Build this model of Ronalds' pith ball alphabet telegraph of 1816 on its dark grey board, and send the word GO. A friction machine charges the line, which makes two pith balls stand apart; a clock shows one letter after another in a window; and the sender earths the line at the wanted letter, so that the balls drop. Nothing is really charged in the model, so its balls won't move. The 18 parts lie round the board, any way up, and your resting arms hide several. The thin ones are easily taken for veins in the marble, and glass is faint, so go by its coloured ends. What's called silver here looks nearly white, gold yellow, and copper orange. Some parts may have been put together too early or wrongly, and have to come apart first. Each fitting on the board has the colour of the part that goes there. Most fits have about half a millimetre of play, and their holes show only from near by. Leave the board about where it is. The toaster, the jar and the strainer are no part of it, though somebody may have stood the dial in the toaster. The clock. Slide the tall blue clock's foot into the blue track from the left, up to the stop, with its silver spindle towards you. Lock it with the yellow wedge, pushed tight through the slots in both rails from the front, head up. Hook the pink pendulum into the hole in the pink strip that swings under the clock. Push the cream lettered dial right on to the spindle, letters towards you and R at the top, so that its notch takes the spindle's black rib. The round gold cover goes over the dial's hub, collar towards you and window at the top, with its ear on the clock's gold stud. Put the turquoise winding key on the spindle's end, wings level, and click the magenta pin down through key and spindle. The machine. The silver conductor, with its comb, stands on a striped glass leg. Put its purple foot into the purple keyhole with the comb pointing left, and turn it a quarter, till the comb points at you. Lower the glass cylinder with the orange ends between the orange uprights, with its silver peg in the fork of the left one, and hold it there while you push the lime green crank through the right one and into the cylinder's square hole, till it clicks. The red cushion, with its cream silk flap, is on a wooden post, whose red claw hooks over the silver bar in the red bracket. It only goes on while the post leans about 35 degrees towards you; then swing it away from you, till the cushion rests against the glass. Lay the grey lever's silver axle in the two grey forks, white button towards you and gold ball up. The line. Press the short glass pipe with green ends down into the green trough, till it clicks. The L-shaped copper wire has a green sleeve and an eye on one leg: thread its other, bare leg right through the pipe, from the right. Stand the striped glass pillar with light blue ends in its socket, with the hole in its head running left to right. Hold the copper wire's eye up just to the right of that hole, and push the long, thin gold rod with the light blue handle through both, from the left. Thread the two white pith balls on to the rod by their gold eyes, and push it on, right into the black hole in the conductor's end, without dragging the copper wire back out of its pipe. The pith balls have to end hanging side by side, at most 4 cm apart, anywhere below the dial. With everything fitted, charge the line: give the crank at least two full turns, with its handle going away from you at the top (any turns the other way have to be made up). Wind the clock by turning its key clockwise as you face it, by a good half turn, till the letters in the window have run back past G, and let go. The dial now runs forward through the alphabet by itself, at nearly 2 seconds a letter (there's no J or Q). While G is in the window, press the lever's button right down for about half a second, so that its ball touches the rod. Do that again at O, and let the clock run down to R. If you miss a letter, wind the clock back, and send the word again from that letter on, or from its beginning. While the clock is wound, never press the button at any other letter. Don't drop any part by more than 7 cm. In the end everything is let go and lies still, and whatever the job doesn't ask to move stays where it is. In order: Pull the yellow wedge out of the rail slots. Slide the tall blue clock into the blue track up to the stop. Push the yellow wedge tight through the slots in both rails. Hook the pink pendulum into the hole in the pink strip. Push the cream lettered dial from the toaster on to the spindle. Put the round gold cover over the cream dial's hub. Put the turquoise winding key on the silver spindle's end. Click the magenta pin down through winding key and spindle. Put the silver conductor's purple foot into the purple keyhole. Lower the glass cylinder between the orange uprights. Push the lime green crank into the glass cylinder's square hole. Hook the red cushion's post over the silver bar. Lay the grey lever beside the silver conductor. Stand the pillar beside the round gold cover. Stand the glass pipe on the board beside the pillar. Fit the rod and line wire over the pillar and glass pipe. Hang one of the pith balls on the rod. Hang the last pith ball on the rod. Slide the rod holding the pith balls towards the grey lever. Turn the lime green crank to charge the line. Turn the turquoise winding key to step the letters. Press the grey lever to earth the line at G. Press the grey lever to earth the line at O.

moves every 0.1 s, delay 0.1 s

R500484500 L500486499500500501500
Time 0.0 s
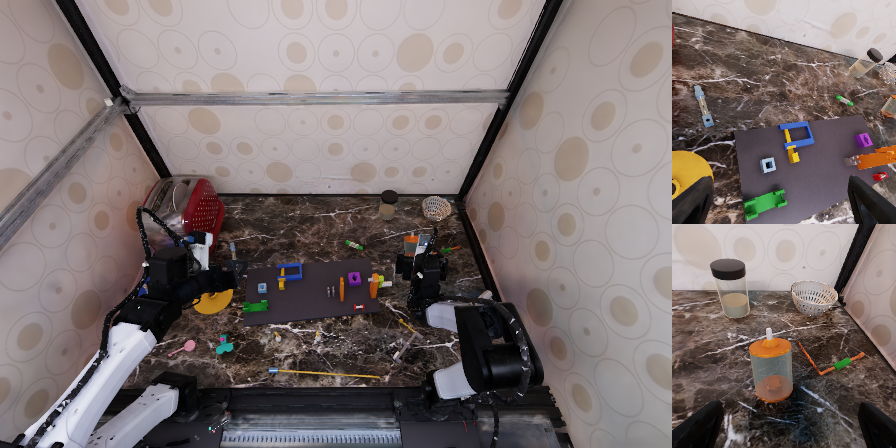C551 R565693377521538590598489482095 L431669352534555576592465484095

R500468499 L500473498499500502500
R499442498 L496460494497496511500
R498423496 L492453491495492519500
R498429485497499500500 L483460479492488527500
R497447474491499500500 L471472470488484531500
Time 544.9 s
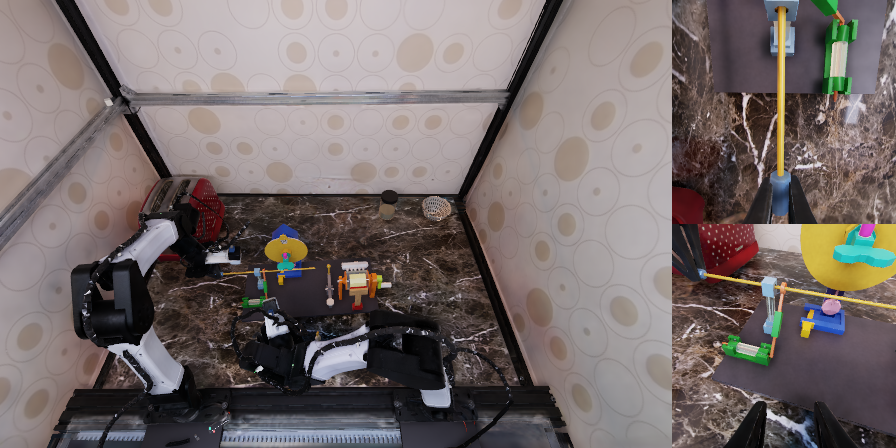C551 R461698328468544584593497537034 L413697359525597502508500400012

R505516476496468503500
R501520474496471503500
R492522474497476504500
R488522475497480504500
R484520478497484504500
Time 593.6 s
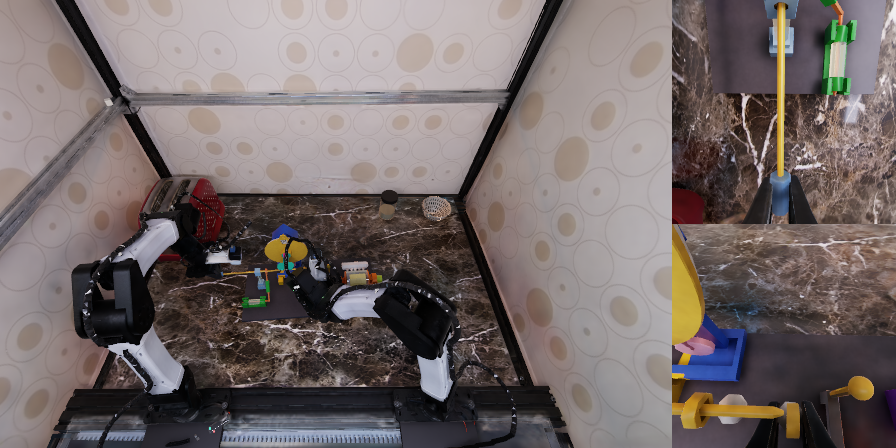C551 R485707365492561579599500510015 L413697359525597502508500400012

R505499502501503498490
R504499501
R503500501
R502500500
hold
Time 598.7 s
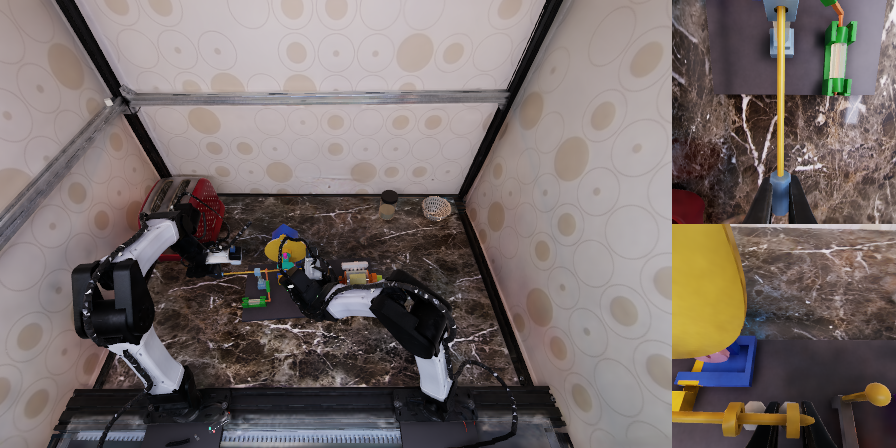C551 R482705366493560580600500509015 L413697359526597502508500400012

R502503499
R502502499
R502502500
R502502499
R502502499
R502502499
R502502499
R502502499
R501501499
R501501500
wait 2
R503499501
R505497502
R508497502
R509497501
R511497501
R512496501
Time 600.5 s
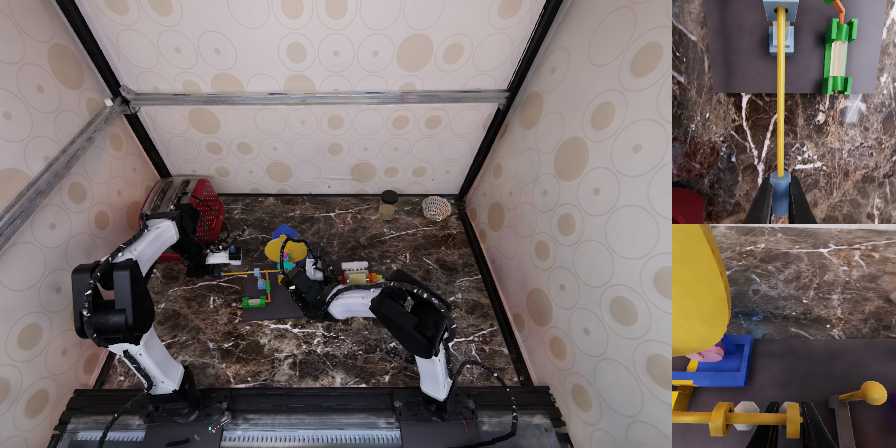C551 R483706366493559580600500508015 L413697359525597502508500400012

R511495501
R507491501
R501487502501498503490
R497485502502498504490
R494484503502498505490
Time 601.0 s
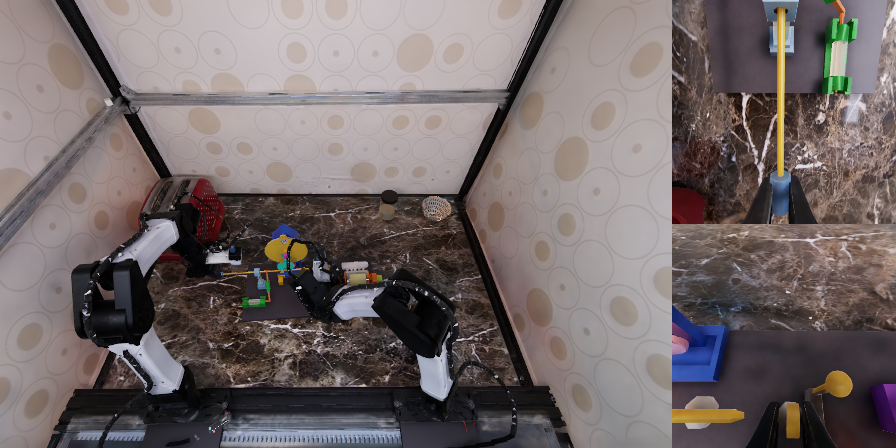C551 R489709365497561579600496507015 L413697359525597502508500400012

R494485503502498505490
R494484503502498505490
R494485503502498505490
R495486502502498504490
R496491502501498503490
R498498501
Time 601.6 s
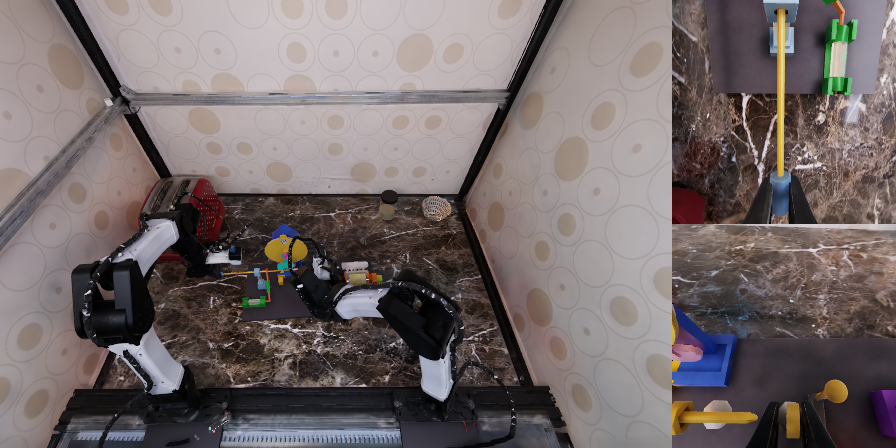C551 R488705366494559580600500508015 L413697359525597502508500400012

hold
R500502499
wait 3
R498503498
R496505497
R496504498
R496506499
R494508498
R494508498
R495507499
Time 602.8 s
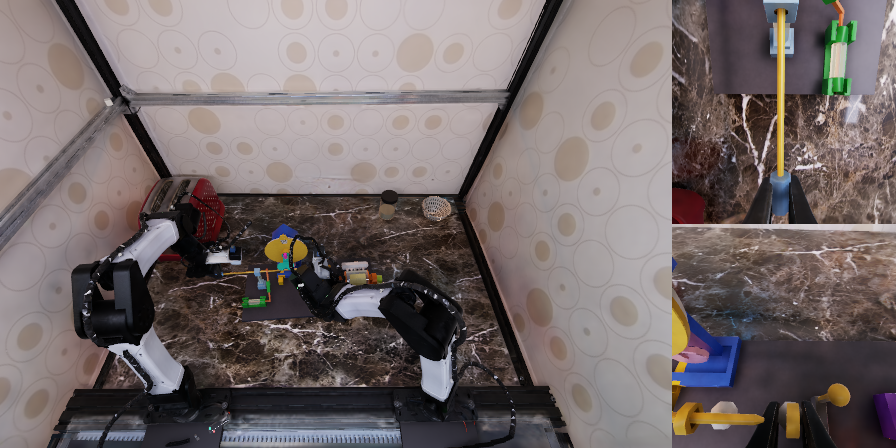C551 R487705366492560580600501509015 L413697359525597502508500400012

R496507500
R497506500
R497506500
R497506500
R497505500
R497501501
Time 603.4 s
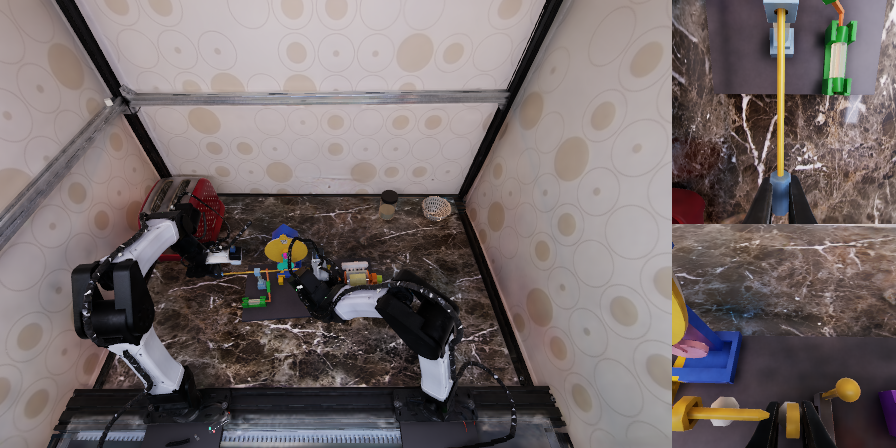C551 R486707365492560579600500510015 L413697359525597502508500400012

R498497502
R500496502
R501497501
hold
hold
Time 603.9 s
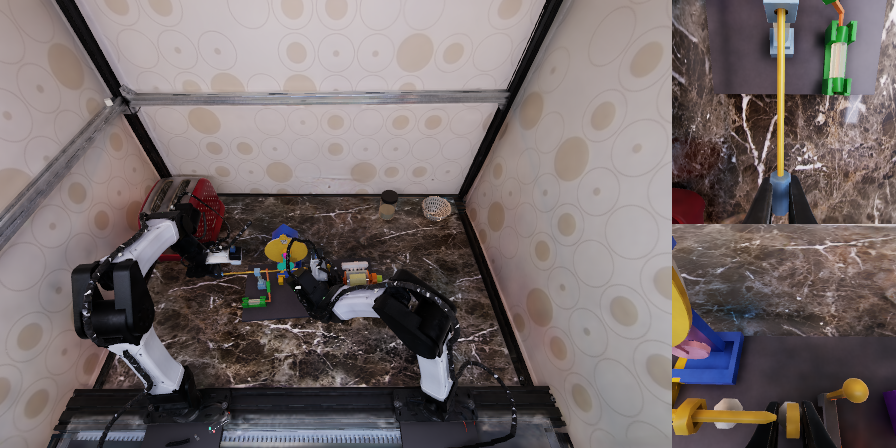C551 R486707366493560580600500509015 L413697359525597502508500400012

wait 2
R498499500
R497499500
R495499500
R496501499
R497503498
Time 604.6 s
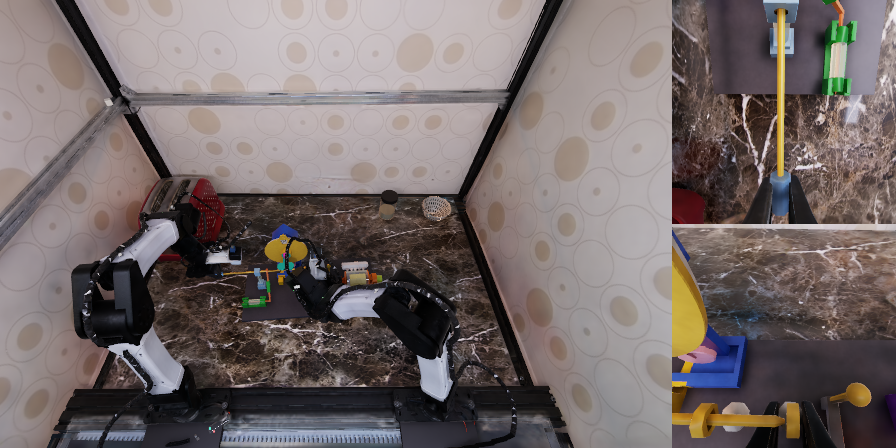C551 R484705366492559581600501509015 L413697359525597502508500400012

R499505498498500497490
R499505498498500497490
R500505499498500497490
R499504498
R498504498
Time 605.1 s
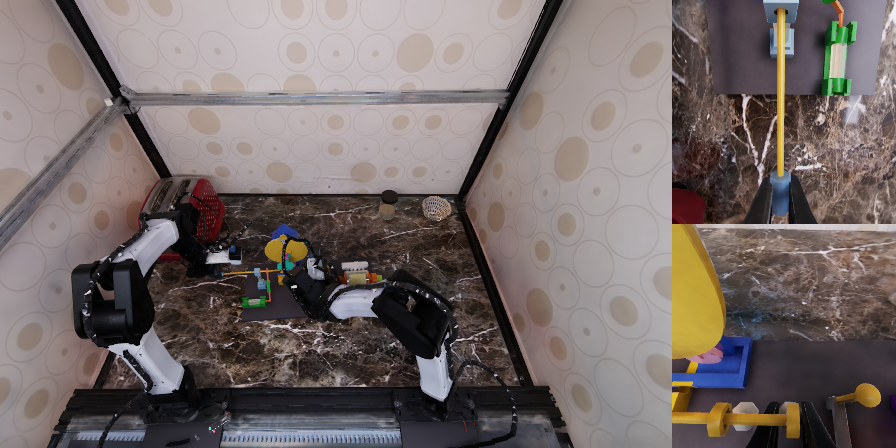C551 R483705366492559580600501509015 L413697359525597502508500400012

R498504499
R500505499
R502505499
R502505499
R502505499
R502505499
R502504499
R502504499
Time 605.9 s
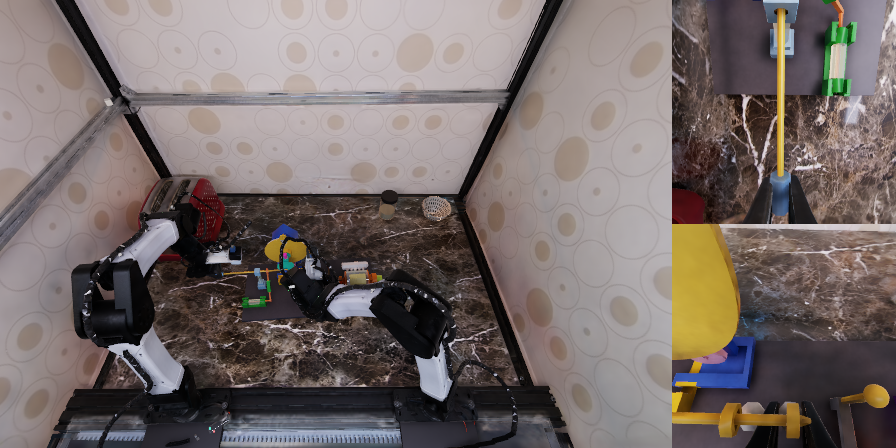C551 R482705366493559580600501509015 L414697359525597502508500400012

R502504498
R502504498
R502503499
R502503499
R501503499
R501502499
R501502499
R501502499
R501502499
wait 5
R498501500
R495502499
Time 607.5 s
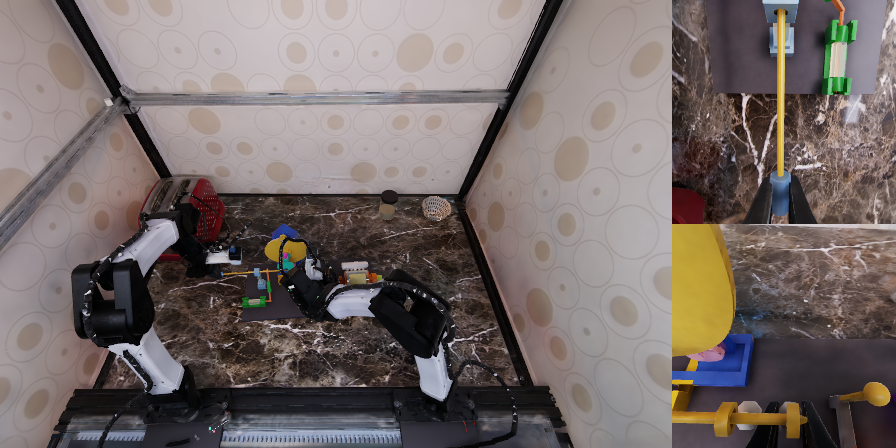C551 R483706366493560580600499509015 L413697359525597502508500400012

R494502500
R494502499
R494502499
R494502498
R494502498499497501490
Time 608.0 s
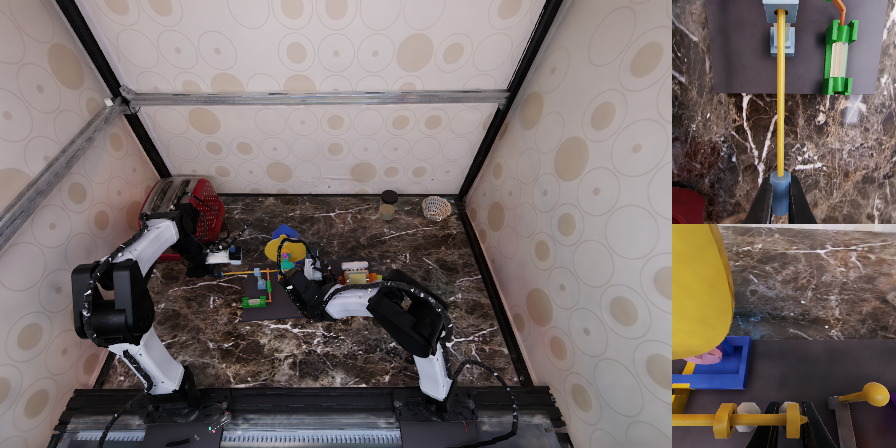C551 R483706366496559581600498507015 L413697359525597502508500400012

R494501498499497501490
R494501498499497501490
R494502498
R494502499
R495501499
R496501499
R496501499
R497501499
R498501499
hold
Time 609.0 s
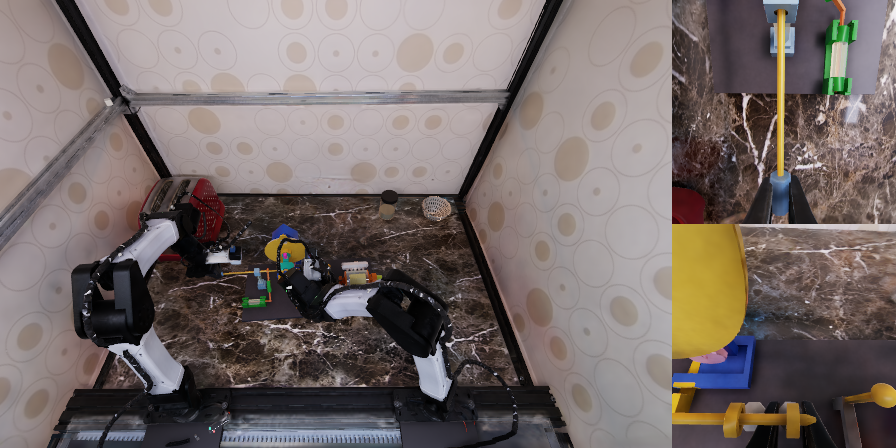C551 R482706366494559581600499508015 L413697359525597502508500400012

hold
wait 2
R500500500500500500514
R500501500500500500508
R501500500500501500505
R504493503502503500500
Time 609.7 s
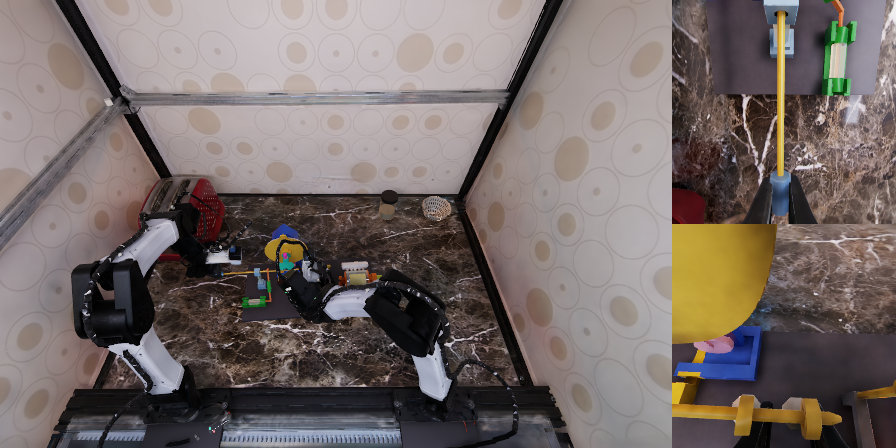C551 R480709364491562578599499511023 L413696359525597502508500400012

R505488505503504501500
R504488506504504501500
R504488506504503502500
R504484501504503502500
R503480495504503502500
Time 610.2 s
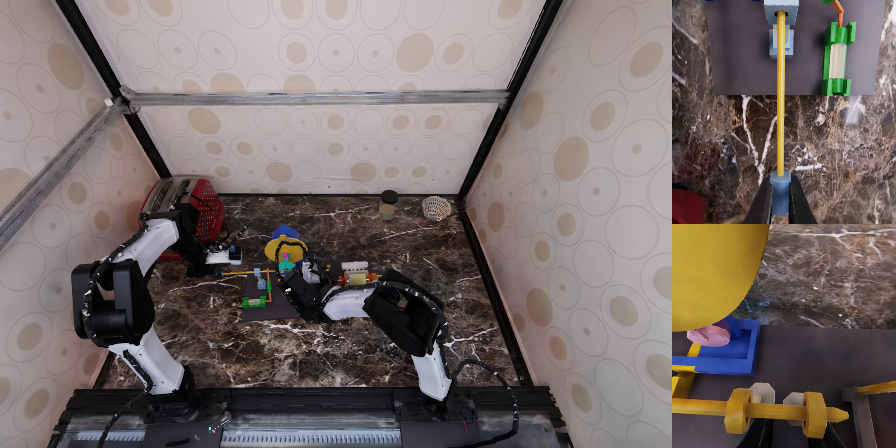C551 R481709364493562578599498511022 L414696359526597502508500400012

R503478489503502502500
R503480484
R505489487
R507497492
R509503496
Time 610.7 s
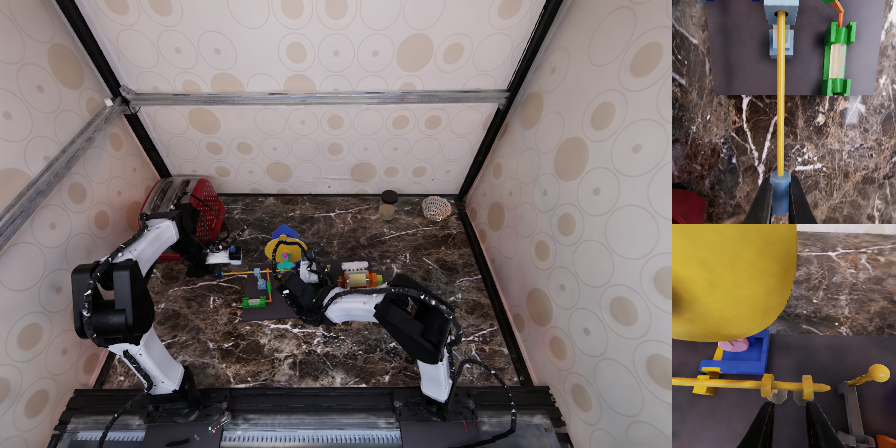C551 R479702361491559580599501511022 L414696359526597502508500400012

R508504496
R507503497
R506503497
R505501498
R503499499
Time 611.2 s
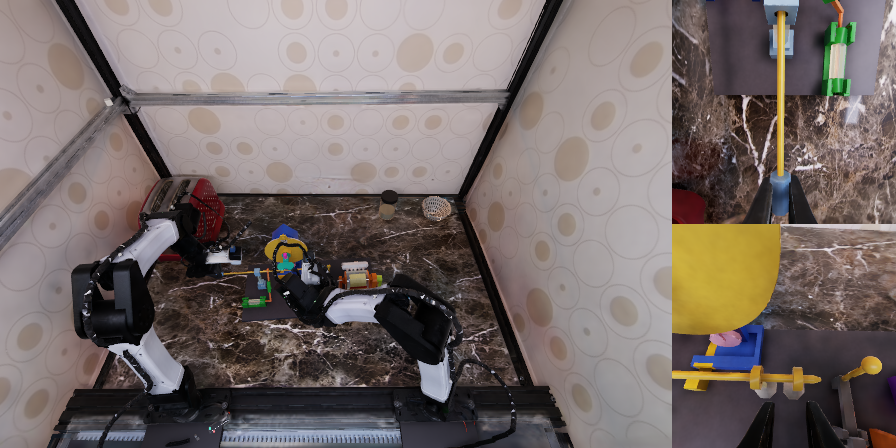C551 R481703360493560580600499510022 L414696359526597502508500400012

R501498499
R500498500
hold
hold
hold
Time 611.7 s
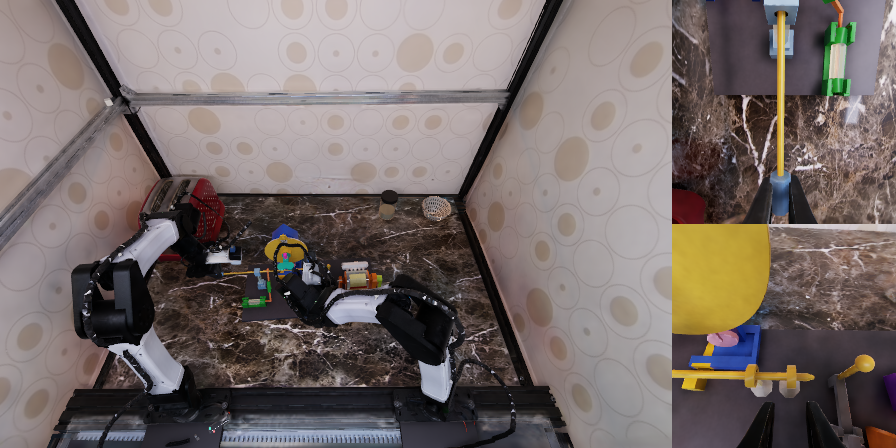C551 R482703360493560580600499509022 L414696359526597502508500400012

R499491498506501501500
R499481496512501502500
R498475495517501503495
R496471499520501505495
R496473503521501505500
R496475505521501504500
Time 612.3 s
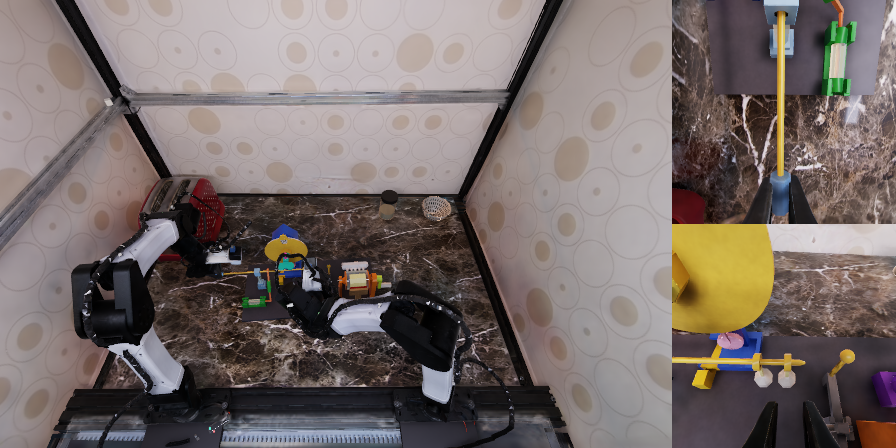C551 R482698357493549587600499509017 L413696359525597502508500400012

R496476505520501504500
R495476506520500505500
R495480506518500504500
R495484507517500503500
R495489508515500502500
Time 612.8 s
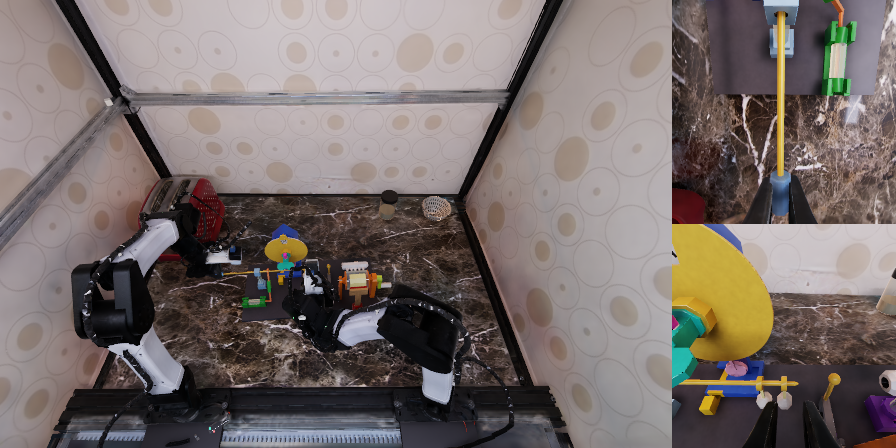C551 R483691358492528596600501508017 L413696359525597502508500400012

R496495509513500501500
R496499511510499500500
R496502514508499500500
R496505515505498499500
R497507516503498499500
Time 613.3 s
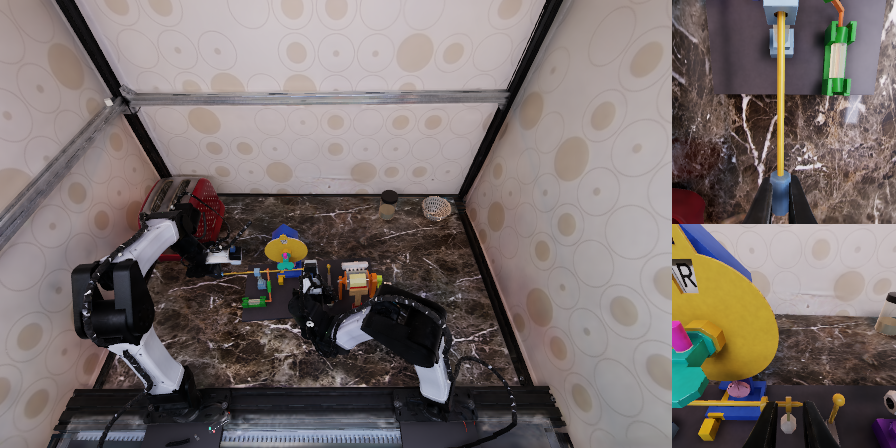C551 R482690361492515598600501508017 L413696359525597502508500400012

R495507515
R492506511501497500500
R491506510500497500500
R490505512500497500500
R491506514500497500500
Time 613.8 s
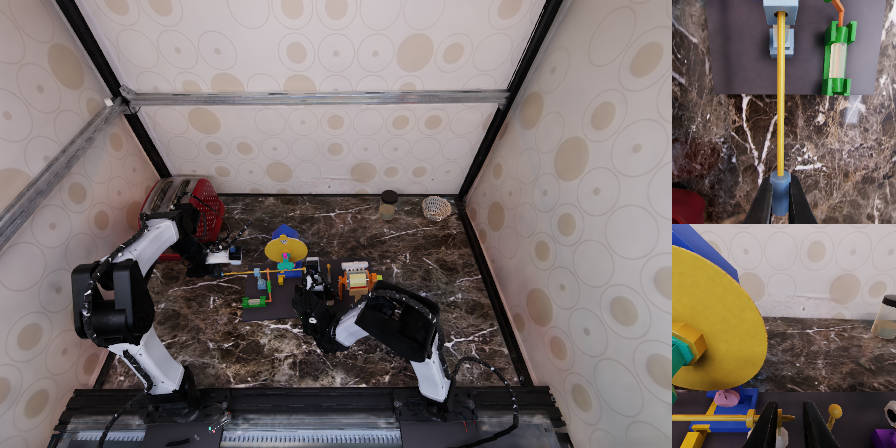C551 R483691364494514599600500506017 L413696359525597502508500400012

R492508514500497499500
R492509510500496499500
R491507507500496500500
R491505505500496500500
R491505505500496500500
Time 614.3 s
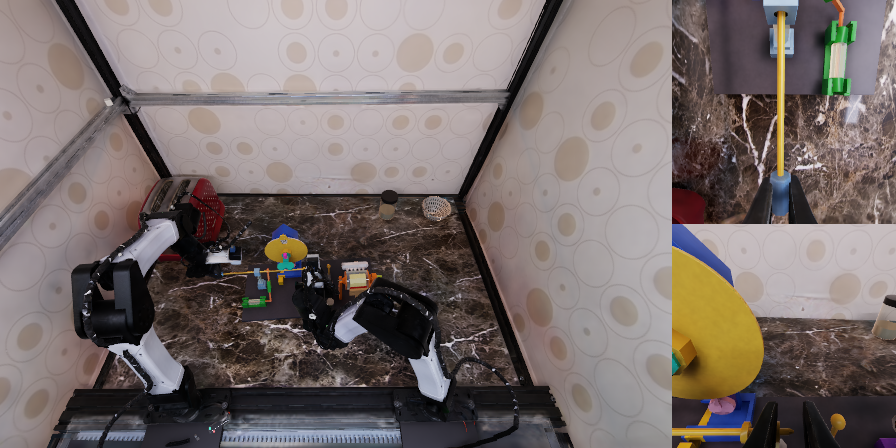C551 R483691366494514599600500506017 L413697359525597502508500400012

R491505505500496500500
R491505505500497500500
R493504504
R495502503
R498500502
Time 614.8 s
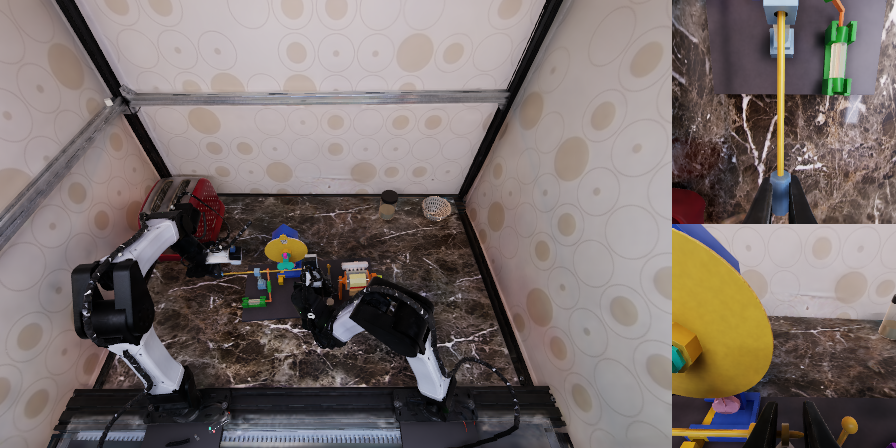C551 R481693367492514599600499508017 L413697359525597502508500400012

hold
hold
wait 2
R497500499
R495500498
R492500498
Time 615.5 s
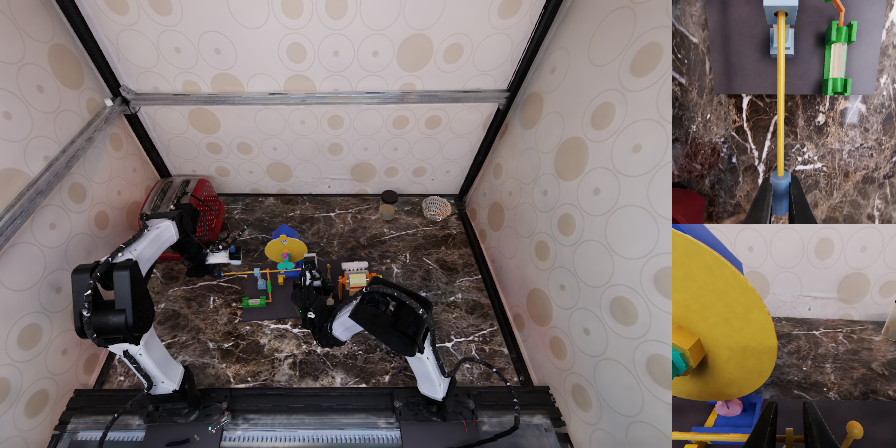C551 R481692368491514599600500509017 L413697359525597502508500400012

R495501498
R495503497
R494504496
R493504495
R493504495
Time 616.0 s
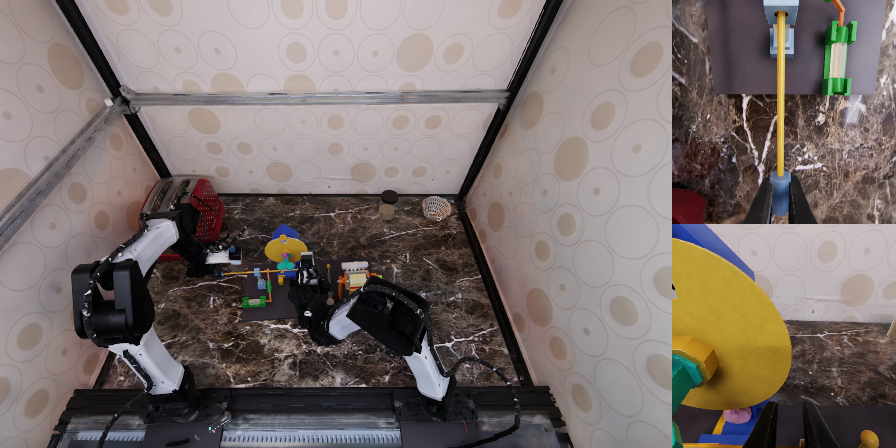C551 R478691369490513599600502509017 L413697359525597502508500400012

R493504495
R494505496
R494505496
R495505495
R495505495
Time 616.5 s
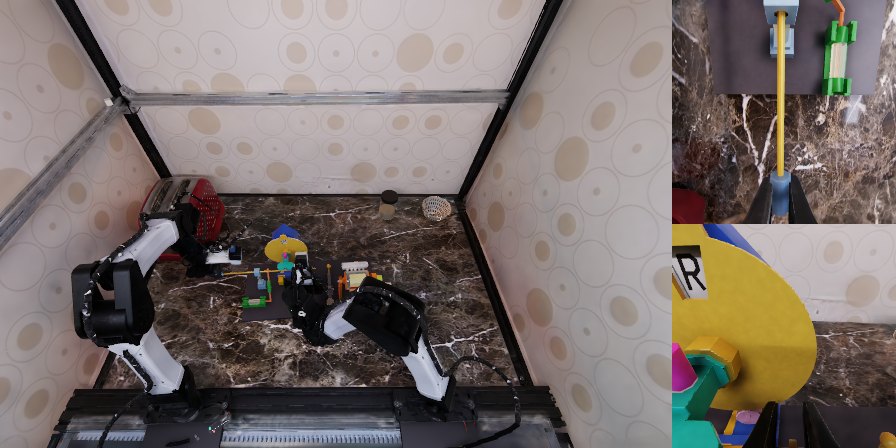C551 R474691368490513599600501510017 L413697359525597502508500400012

R494505495
R493505495
R494504495
R494504495
R494504495
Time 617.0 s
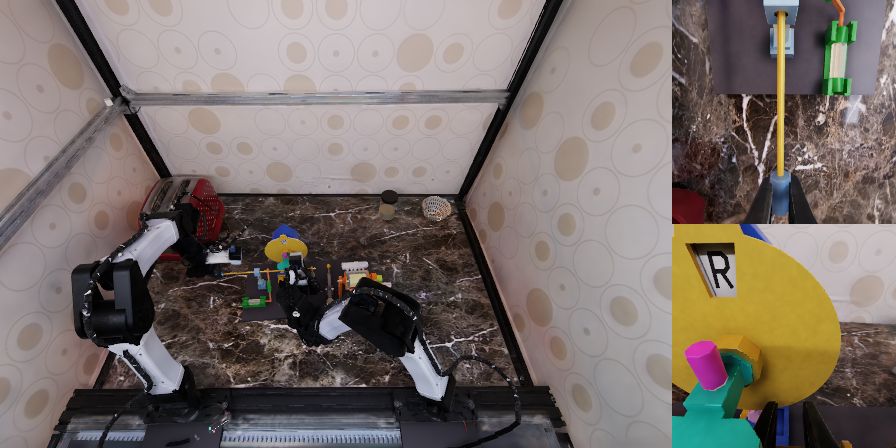C551 R471691368490513599599501510017 L413697359525597502508500400012

R495505496
R494505495
R494504495
R494504495
R494504495
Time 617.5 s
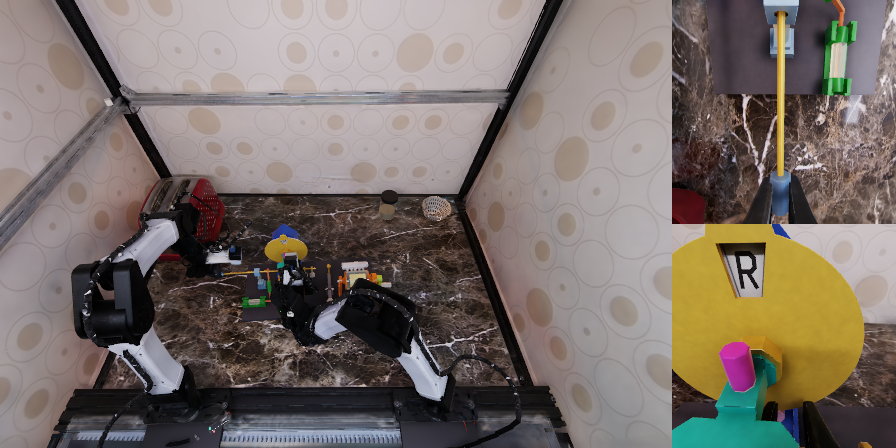C551 R468691368490513599600501510017 L413697359525597502508500400012

R494505495
R495505496
R494505495
R494504495
R494504495
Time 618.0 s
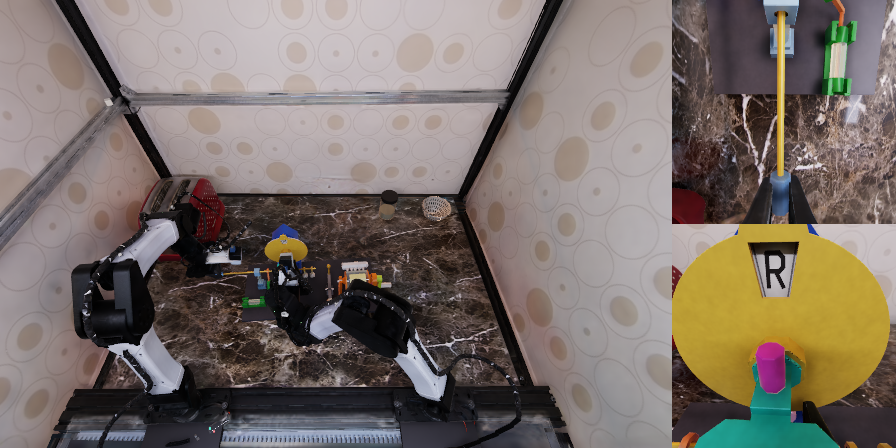C551 R465691368490513599600500510017 L413697359525597502508500400012

R494504495
R494504495
R494505495
R494504495
R493505495
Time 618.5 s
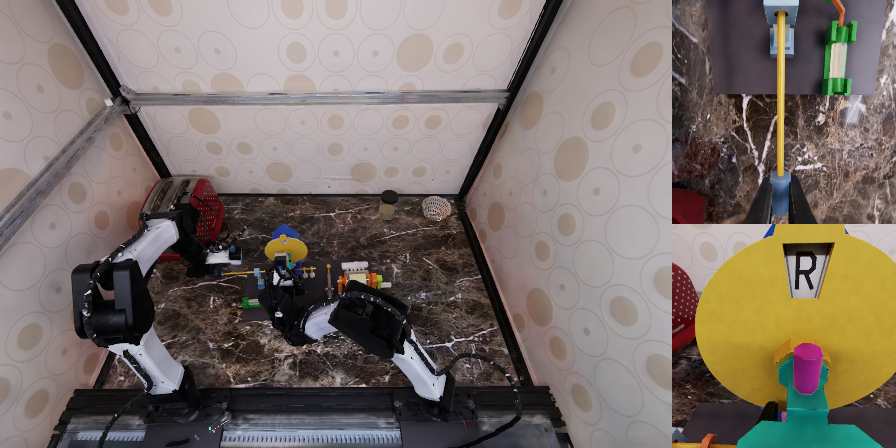C551 R461691367490513599600501510017 L413697359525597502508500400012

R494504495
R494504495
R494504495
R494504495
R494504495
